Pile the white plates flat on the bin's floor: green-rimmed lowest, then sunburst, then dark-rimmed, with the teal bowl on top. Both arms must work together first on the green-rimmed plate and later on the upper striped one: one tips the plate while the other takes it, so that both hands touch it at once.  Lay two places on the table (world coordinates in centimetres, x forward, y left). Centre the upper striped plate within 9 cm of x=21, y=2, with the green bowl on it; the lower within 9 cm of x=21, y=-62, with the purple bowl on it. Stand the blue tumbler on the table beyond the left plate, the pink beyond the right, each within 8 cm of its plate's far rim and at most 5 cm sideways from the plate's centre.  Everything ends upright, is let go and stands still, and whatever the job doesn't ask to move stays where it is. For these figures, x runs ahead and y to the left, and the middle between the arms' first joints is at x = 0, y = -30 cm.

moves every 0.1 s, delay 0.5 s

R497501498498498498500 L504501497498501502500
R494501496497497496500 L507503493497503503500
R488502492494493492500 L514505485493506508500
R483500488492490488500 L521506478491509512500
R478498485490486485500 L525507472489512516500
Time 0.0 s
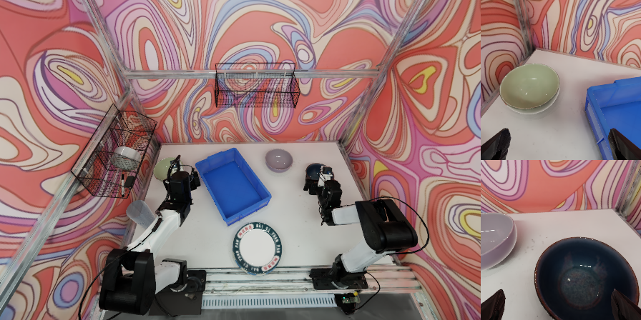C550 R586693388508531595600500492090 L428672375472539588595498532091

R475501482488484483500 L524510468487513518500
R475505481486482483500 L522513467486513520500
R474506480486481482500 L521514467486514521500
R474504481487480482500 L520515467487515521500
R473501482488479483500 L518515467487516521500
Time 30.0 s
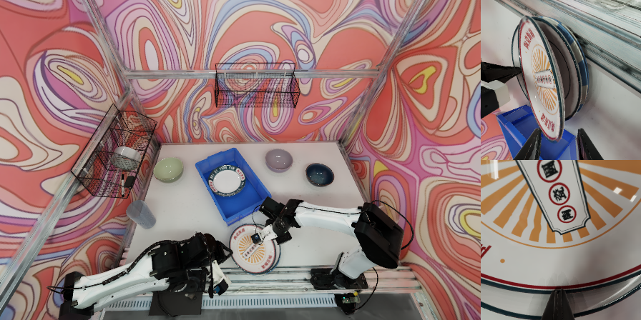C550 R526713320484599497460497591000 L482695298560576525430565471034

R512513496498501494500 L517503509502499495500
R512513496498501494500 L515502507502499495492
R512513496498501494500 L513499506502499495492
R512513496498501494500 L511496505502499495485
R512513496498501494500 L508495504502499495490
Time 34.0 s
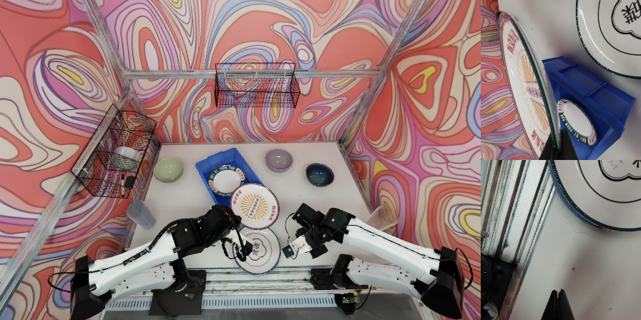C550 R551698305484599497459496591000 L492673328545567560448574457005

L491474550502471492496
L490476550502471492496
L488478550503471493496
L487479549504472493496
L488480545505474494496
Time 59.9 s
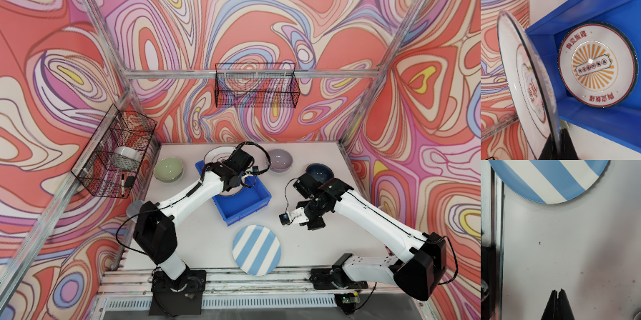C550 R551684324488599500478497598000 L480668375484572567516569429005

L504540502496487502496
L505548501495488503496
L504550500496491503496
L502550500498493502496
L501550500500494502496
L502550502500496502496
L502545502501497502496
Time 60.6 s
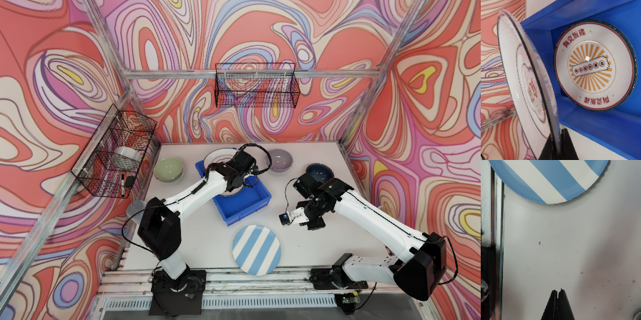C550 R551684324488599500478497598000 L481676376479574564524567430005

L502540502501498502496
L502534501
L502531500499498502496
L501529497497499503496
L499530493494499503496
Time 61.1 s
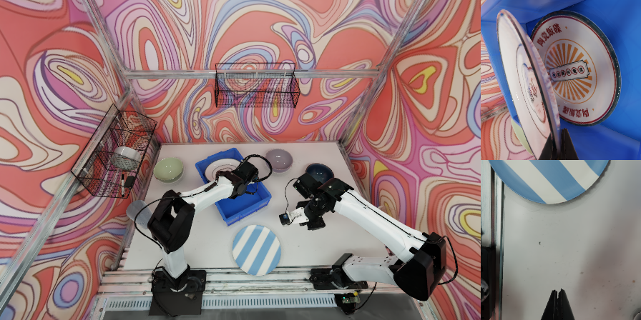C550 R551684324488599500478497598000 L480692376476576561526565429005

L498528490493500504496
L498526489492500504496
L499523490493500503496
L499521491494500503496
L499523490494500503516
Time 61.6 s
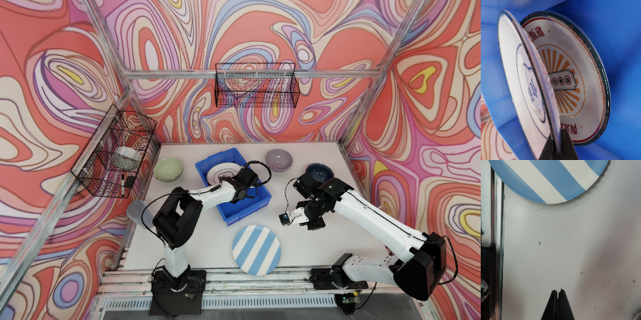C550 R551684324488599500478497598000 L481699376476575561527566430005

L499525490493500503516
L498532488492500503513
L497540485490500504500
L497545482489501504500
L497546481488501504500
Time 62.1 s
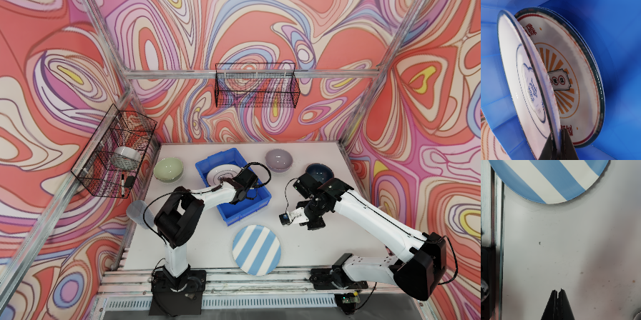C550 R551684324488599500478497598000 L481701376476576560527565429007

L499535479489501504500
L502525477490501503500
L504516473491501503500
L503510470490500503500
L499504470491499504500
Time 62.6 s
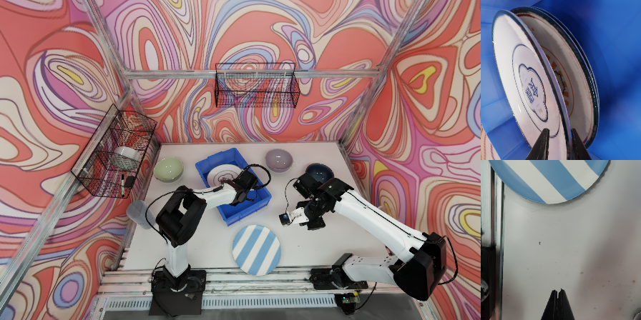C550 R551684324488599500478497598000 L480705375475576560526565429020

L497498471491499504500
L497487479494499503500
L498477487496499503500
L499466493498498502500
L500461495499498502500
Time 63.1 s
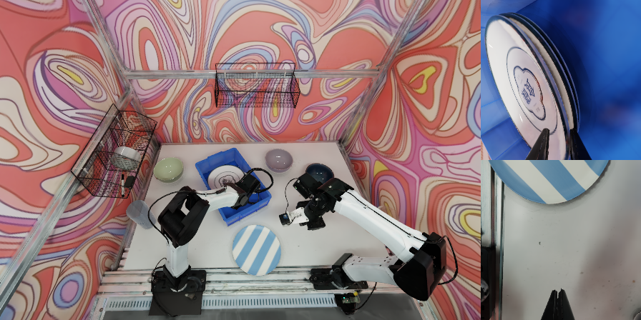C550 R551684324488599500478497598000 L483706372476577560526564428020

L498471492497499503500
L496483489495500504500
L495502486492500506500
L495513485490501506500
L496517485489501506500
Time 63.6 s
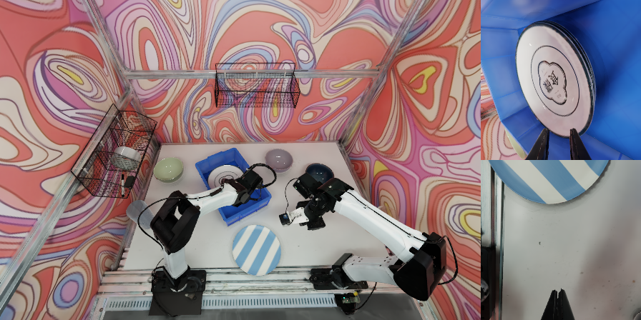C550 R551684324488599500478497598000 L485690373478572565530569434020

L498518485490501505500
L498517486490501505500
L499517487491501505500
L499516488491501504500
L499516490492501503500
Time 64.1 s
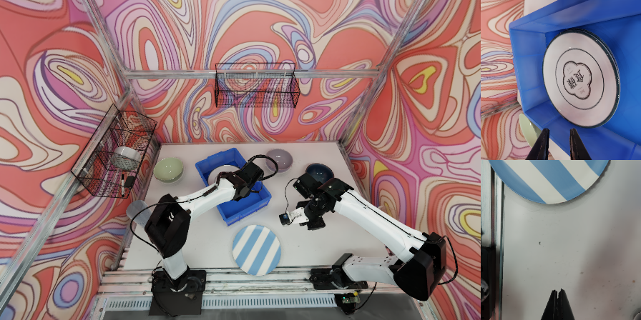C550 R551684324488599500478497598000 L485681374477570568531571437020

L499515493493501503500
L500512495495501502500
L500507498
L501502499
hold
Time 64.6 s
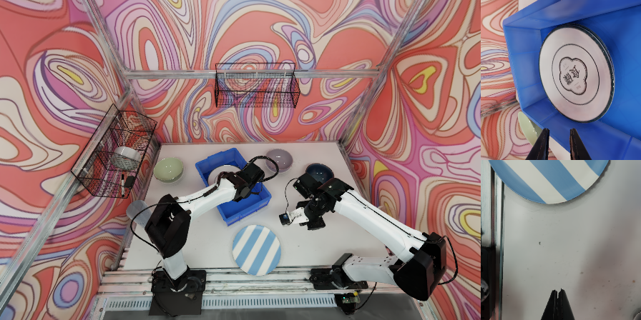C550 R551684324488599500478497598000 L484682372476572565529569434020

hold
hold
R502501504500503501500 L500494500
R503502507500505502500 L500488499
R508505516500511504500 L501483491501501501500
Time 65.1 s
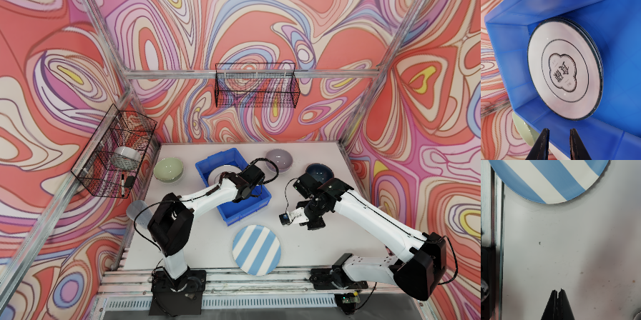C550 R551684324488599500478497598000 L484685370475575561528566431020

R510507523500516506500 L502480483502502502500
R512510528501520508500 L502485471503504504500
R512512530501521510500 L499487464505504505500
R512512532502521512500 L495493459506504506500
R513512535503522513500 L492499459507504507500
R512511537504521514540 L492501460507505507500
R512510538505520515540 L493500462508505506500
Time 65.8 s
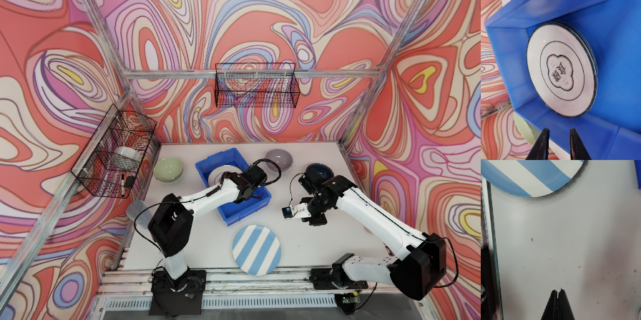C550 R556686331486599502494497600000 L487683366476575562524566429020

R512509539506519515525 L493499463509506505500
R513509539507518516500 L493500464510507504500
R513508540508517516500 L492503464510508504500
R514507540509516516500 L493503466510509503500
R514506541511515516500 L494504467510510502500
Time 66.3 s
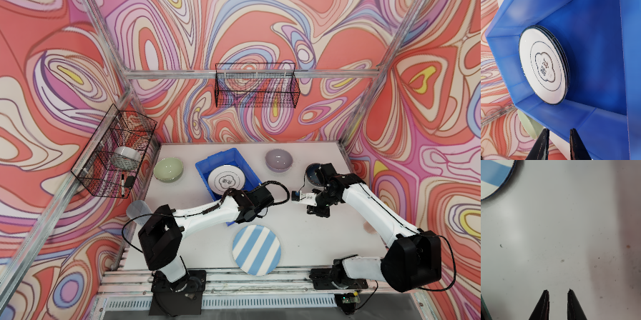C550 R565691344476596511525496597039 L490684348480571567511570429020

R514505542512514517500 L495505468510511501500
R515504542513512517500 L495506468510512500500
R516503543514511517500 L496507468510512499500
R516502542515509516500 L496508469509513498500
R517501541516508515500 L497508469509514497500
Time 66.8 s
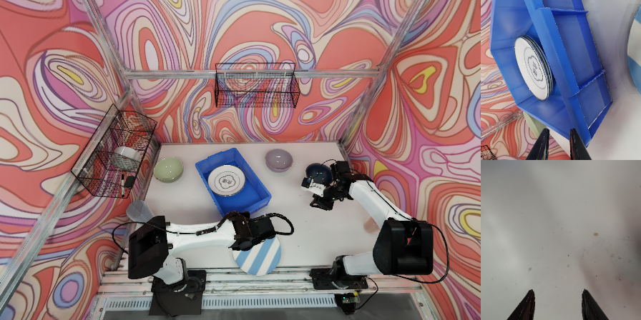C550 R574695358466591524549495587039 L491688331488566574495574433020

R515499538516507514500 L496508469508515496500
R514497536516505513500 L497508469508516495500
R509495528514503510500 L497509470507516494500
R505494522512502508500 L497509470506517493500
R501492515509500506500 L497508471505516492500
